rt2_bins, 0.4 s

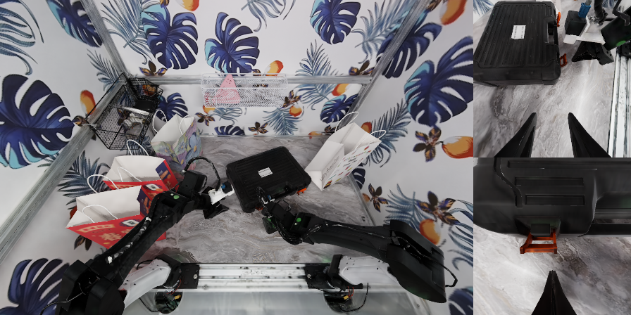R 214 -81 39, 49 21 -85, 39 -92 0, 0. L 231 111 145, 24 -66 -71, -93 -36 2, 47. Camera -55 58 798, 63 0 -78, 0 -100 0

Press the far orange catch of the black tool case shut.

0 127 136 126 128 125 128 255 128 128 128 128 128 128 127
